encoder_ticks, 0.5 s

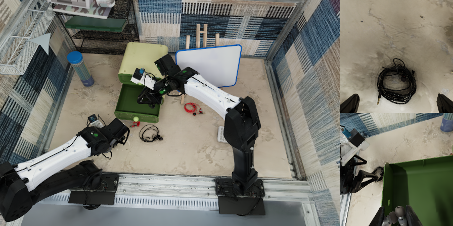R joints 42 115 101 -37 -41 -21, 304 120 204, -11 80 -59, 96 -7 -27, 27. L joints -41 52 29 -54 -31 -72, 174 271 75, 46 27 -85, 56 -83 4, 92. Camera -144 -7 907, 48 1 -88, 3 -100 1
2526,3355,3202,1622,1584,1810,27,1587,2636,2372,1439,1692,1232,92

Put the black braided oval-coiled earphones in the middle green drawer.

2526,3355,3202,1622,1584,1810,24,1584,2642,2372,1414,1730,1250,92
